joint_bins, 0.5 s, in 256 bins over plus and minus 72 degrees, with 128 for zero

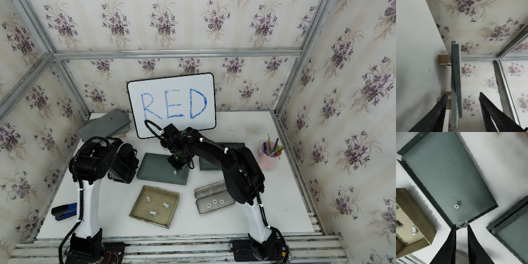R joints 42 119 98 -57 -1 -3, 324 4 89, 16 17 -97, 73 -69 0, 16. L joints -14 131 49 80 -60 -91, 464 350 81, 67 74 -1, 2 0 100, 50. Camera -146 -66 863, 65 -2 -76, -2 -100 0

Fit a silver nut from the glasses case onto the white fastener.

128 130 126 131 128 129 32 128 128 128 128 128 128 140
